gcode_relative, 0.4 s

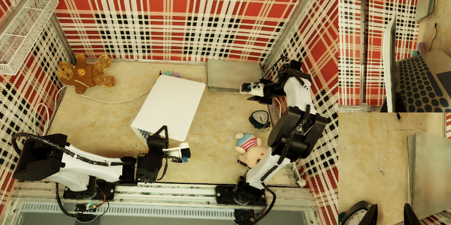R 401 -366 173, 41 39 -83, 91 -6 42, 34. L 184 13 225, 97 -26 -5, -8 -9 -99, 5. Camera -161 3 892, 53 -1 -85, 3 -100 3

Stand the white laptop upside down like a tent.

T2 G91 G1 X0.1 Y0.5 Z1.3 A-0.3 B-0.2 C0.2 S0.0
